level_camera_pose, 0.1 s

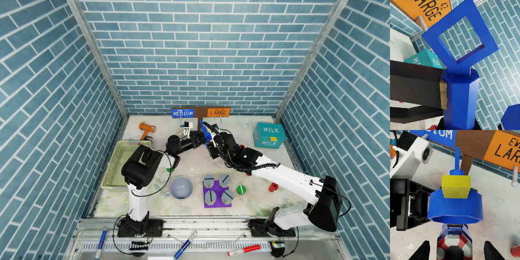R 95 634 456, -27 54 80, 91 -14 40, 55. L 67 674 519, 91 -12 39, 7 -89 -45, 23. Camera 883, 1 77 64, 100 -1 0
R524659364473554580591486540055 L517668380591488539507411455023

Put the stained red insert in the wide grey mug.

R523661364471555579589486542056 L517668380591487539507411455000
